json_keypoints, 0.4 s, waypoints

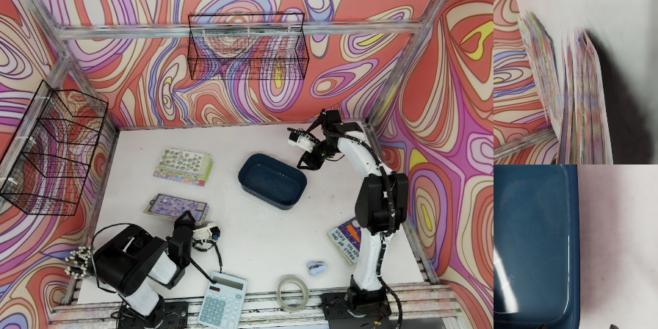R 456 -198 116, 18 44 -88, 82 -56 -11, 39. L 303 222 36, 92 3 -39, -39 14 -91, 18. Camera -84 30 937, 55 -3 -83, -5 -100 0
{"right": {"points": [433.8, -250.9, 221.2, 431.3, -181.6, 118.9, 479.9, -214.8, 112.4]}, "left": {"points": [192.9, 218.8, 83.2, 295.8, 224.7, 18.7, 310.8, 219.3, 53.6]}}

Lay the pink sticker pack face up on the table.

{"right": {"points": [421.8, -255.7, 244.3, 416.4, -186.5, 142.0, 466.0, -218.7, 135.0]}, "left": {"points": [199.8, 216.0, 76.4, 300.3, 221.9, 2.5, 324.2, 212.8, 66.2]}}
